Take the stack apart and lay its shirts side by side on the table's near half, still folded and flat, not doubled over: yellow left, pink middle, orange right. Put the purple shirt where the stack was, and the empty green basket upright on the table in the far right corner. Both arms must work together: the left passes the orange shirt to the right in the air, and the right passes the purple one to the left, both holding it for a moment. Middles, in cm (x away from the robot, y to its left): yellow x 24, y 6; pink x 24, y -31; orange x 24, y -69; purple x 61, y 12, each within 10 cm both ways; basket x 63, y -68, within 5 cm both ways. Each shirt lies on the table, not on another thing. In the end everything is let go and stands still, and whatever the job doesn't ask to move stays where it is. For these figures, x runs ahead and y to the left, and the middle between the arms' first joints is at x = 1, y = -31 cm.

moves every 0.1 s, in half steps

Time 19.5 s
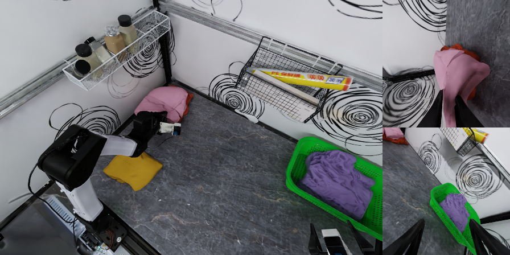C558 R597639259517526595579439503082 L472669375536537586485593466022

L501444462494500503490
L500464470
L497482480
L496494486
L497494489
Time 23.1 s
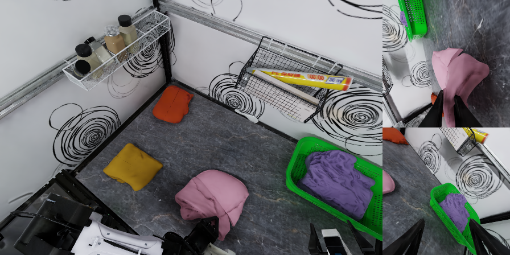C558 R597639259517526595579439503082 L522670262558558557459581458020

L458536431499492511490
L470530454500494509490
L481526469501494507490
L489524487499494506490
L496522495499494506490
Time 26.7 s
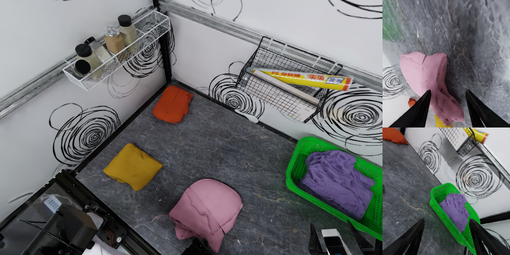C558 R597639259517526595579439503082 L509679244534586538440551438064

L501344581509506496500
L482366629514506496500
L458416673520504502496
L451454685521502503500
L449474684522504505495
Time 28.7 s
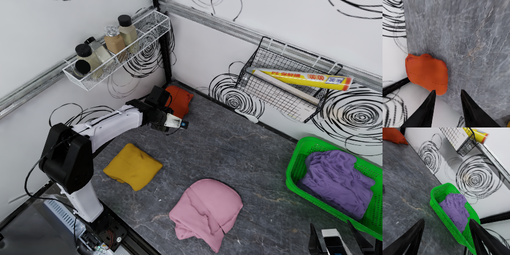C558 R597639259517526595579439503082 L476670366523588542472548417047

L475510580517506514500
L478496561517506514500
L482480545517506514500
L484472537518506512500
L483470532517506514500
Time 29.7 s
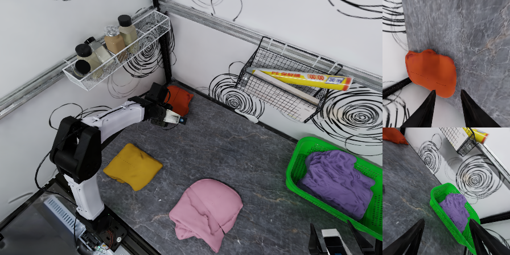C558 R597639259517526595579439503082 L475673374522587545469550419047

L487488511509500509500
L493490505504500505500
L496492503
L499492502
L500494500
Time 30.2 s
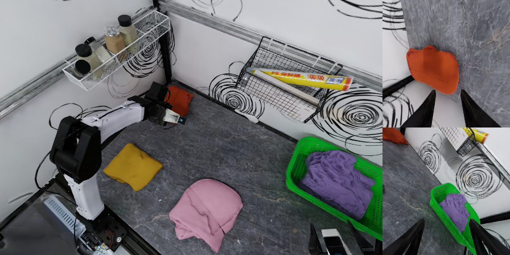C558 R597639259517526595579439503082 L473672375518586548467551421047

L501496498
L501496498
L501496498
L501496498
L501496498
L501496498
L501496498
L501496498
L501496498
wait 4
L501512510502500501500
L503522524505502498500
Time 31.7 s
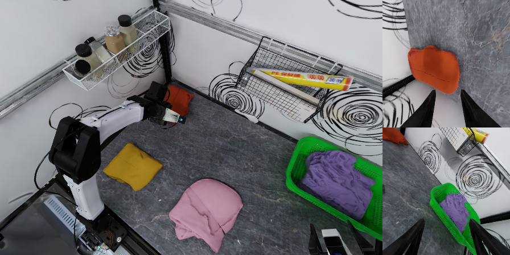C558 R597639259517526595579439503082 L473671375519585548468552421047

L502542530
L501564535
L500588521498502504500
L498600504493502505500
L498590492492502507500
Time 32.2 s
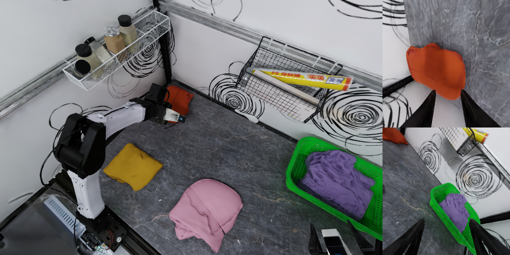C558 R597639259517526595579439503082 L473677380520584551469555422047

L495576488492502507500
L496560491493502505460
L496552491493502505460
L496552491493502505473
L496552491493502505491
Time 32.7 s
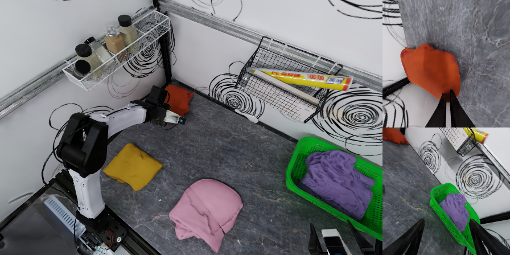C558 R597639259517526595579439503082 L473679380520584551469555422009

L496552491493502505492
L495552488493502505492
L494544490493502505492
L490526476486502508492
L486512463480502512492
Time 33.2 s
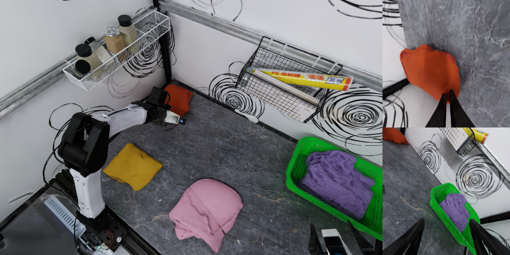C558 R597639259517526595579439503082 L473680380520583551469555423008

L487472452477500513492
L491432442477500513492
L499388436483498511492
L506346439492496507492
L520316434500496504492
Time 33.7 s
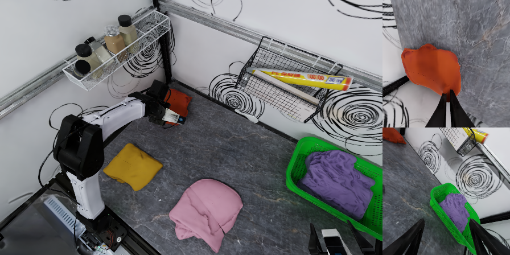C558 R597639259517526595579439503082 L472673373515590541466544417009

L523312424503494504492
L528316420504494502492
L531322419507496499492
L528348440511498497492
L523372458515500494492
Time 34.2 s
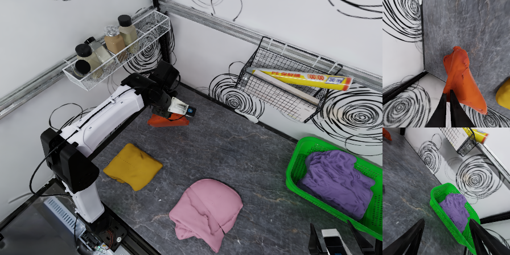C558 R597639259517526595579439503082 L482642363517588544466547419009

L506414476512498495492
L497440485508496498492
L490452490508496498492
L493452492511496497492
L496454495511496497492
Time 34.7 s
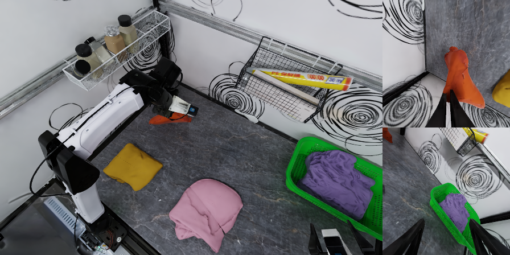C558 R597639259517526595579439503082 L484637360518588544465547419009

L496452495511496497492
L495454497511498497492
L496460498509498496492
L499474497506500497492
L504492500
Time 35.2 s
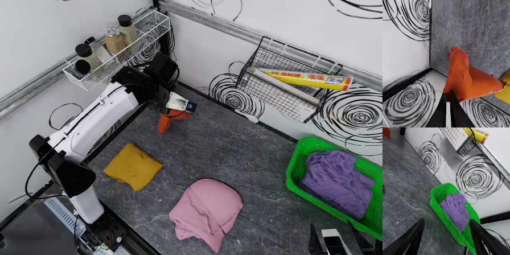C558 R597639259517526595579439503082 L482630360517586549468552421009

L506506501
L506508501
L504508502
L504508502
L503508504
L503508504
L503508504
L503508504
L504508502
L503506504
L503508504
L502508501
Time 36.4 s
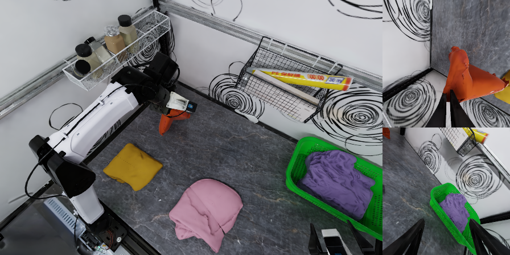C558 R597639259517526595579439503082 L483630360518585549468552421009

L502508501
L500506500
L499506497
L499506497
L497506496
L497506496
R490496510504496500500 L512500486498512499492
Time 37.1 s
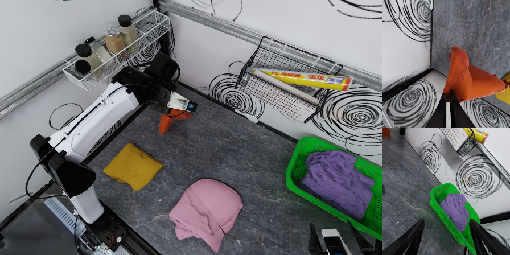C558 R597639259517526595579439503083 L483630360518585549468553421009

R480492519508492502500 L528496474498522499492
R453492540515482506500 L558484445500544496492
R427498558518472510500 L585470419503564495492
R408508568518464512500 L600456400505576491492
R404510571519464515500 L604438393508580486492
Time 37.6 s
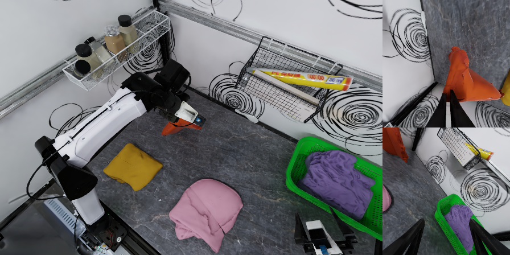C558 R585638268502518598580440510083 L497632349532586539444550434009

R402508570519464515500 L599426390510580482492
R402508570519464515500 L595416390511580481492
R402508567519464515505 L593412393511578481492
R403508565519462515505 L589418396510574482492
R403510565517462514500 L578438415508562486492
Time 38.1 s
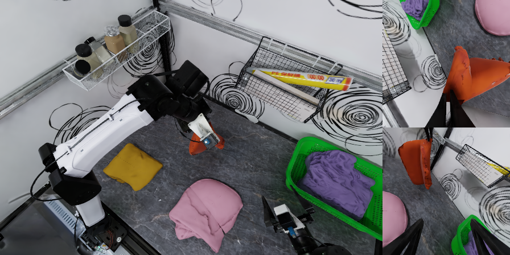C558 R565644282476509597581447525087 L517620330555581522426559469009

R403506568517464514500 L568460430505550491492
R412502566516468513500 L547474453503534495492
R422502560514472512500 L532472470503522495492
R446506544509480509500 L513474480501514494492
R464508533505486507500 L505476487501508494492
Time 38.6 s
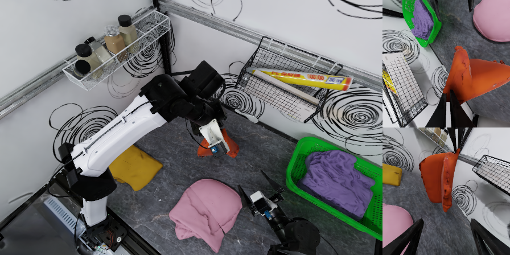C558 R550648293457502590578451538087 L526617323559579514423561483009

R480502519503492504500 L500480488500506496492
R489500512 L500480488500504496492
R493500508 L500480488500504496492
R493502508 L500480491501504494492
R495504509 L502482492501504494492
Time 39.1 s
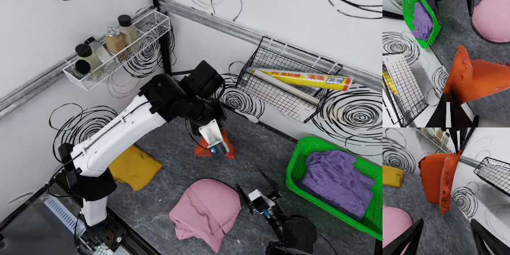C558 R548648294455500589578451539087 L525617323560579513422561484009

R495504509 L501484494
R496506507 L500484496
R498506504 L499484497
R499504502 L498486499
L498488499
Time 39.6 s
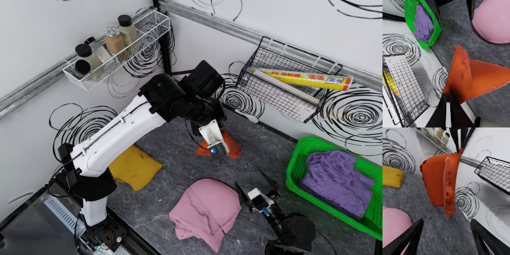C558 R548648295455500589578452540087 L526616322560579512423562485009

L498488499
L497488501
L498490499
L499492502
L499496502
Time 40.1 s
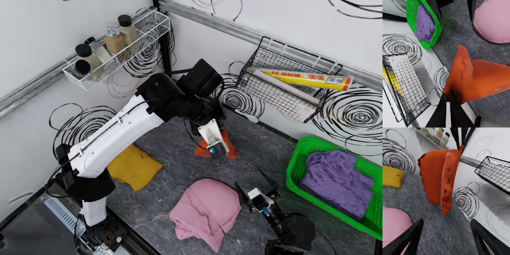C558 R548648295455500589578452540087 L525615322561578512423563485009

hold
hold
hold
hold
hold
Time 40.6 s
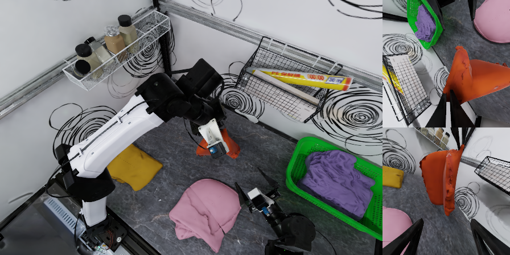C558 R548648295455500589578452540087 L526615322562578513424563486009

hold
hold
hold
hold
hold
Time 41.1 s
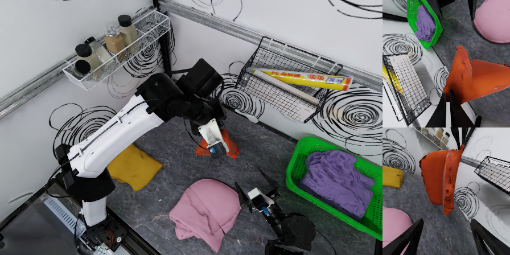C558 R548648295455500589578452540087 L526615322562578513424563486009

hold
hold
hold
hold
hold
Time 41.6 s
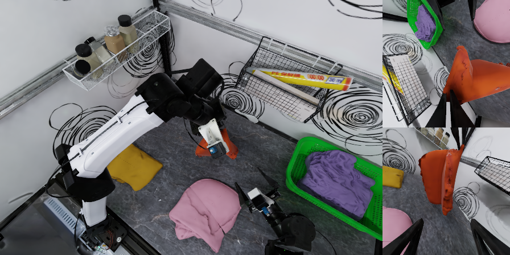C558 R548648295455500589578452540087 L526615322562578513424563486009

hold
hold
hold
hold
hold
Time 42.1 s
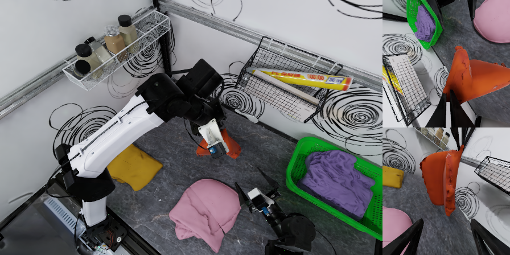C558 R548648295455500589578452540087 L525615322562578512424563486009

hold
hold
hold
hold
hold
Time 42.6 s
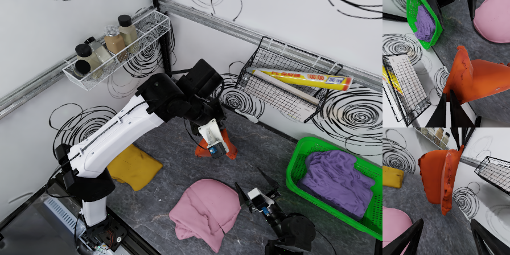C558 R548648295455500589578452540087 L525615322562578512424563486009

hold
hold
hold
hold
hold
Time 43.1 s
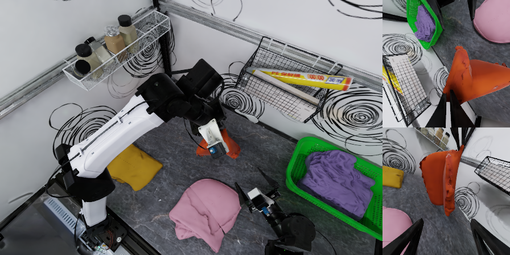C558 R548648295455500589578452540087 L525615322562578512424563486009

hold
hold
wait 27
R496502516499502502500
R493504533497506501500
R481504560497506501500
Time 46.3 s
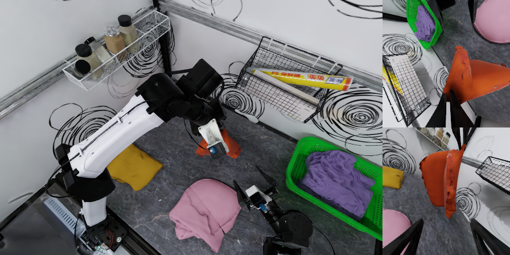C558 R546648298454500589578452540087 L525615322562578512424563486009

R477504579495506502500
R473506586495506502500
R474508581495506502500
R474510572496506500500
R473508570497506501500
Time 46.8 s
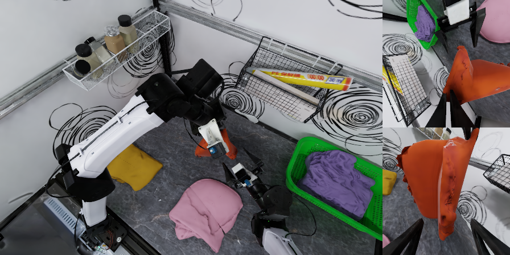C558 R538648314453500588577452541087 L525615322562578512424563486009

R480504553
R488500539500504500500
R498502520498504499460
R508502511498504499460
R507506504497504501460
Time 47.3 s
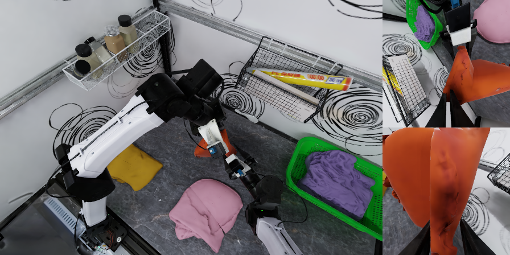C558 R535647320453500588577451541048 L525615322561578512423562486009

R505506503497502501460
R505506503498502499460 L504498502
R504506502498502499460 L504496502
R504506500498502499460 L504498502
R504498500 L504498502
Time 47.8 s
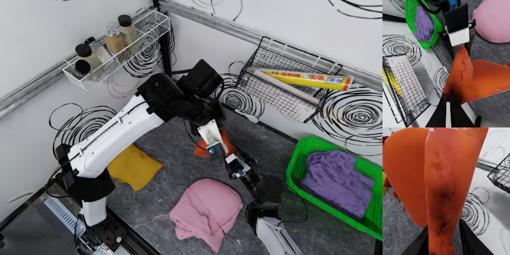C558 R535647320453500588577451541046 L525615322561578512423562486009

R504490500 L504496502
R504488500 L504496502
R504488500 L504494502
R504488500 L504496500
R504488497 L504494500
